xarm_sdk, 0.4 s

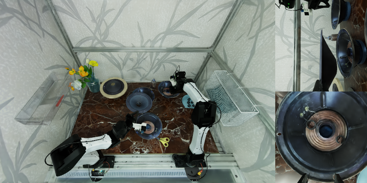R 505 -258 139, 44 7 -89, 20 -98 2, 38. L 268 50 189, 84 -54 -7, -5 5 -100, 2. Camera -116 47 890, 64 0 -77, 0 -100 0
right.set_servo_cartesian([505.0, -257.7, 139.0, 178.7, -26.6, 12.1])
right.set_gripper_position(338)
left.set_servo_cartesian([268.4, 49.6, 188.5, -94.3, 0.8, -123.2])
left.set_gripper_position(17)

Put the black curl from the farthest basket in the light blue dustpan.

right.set_servo_cartesian([533.1, -288.6, 102.1, 172.7, -19.0, 49.5])
right.set_gripper_position(346)
left.set_servo_cartesian([268.3, 49.5, 188.5, -94.4, 0.7, -123.2])
left.set_gripper_position(4)
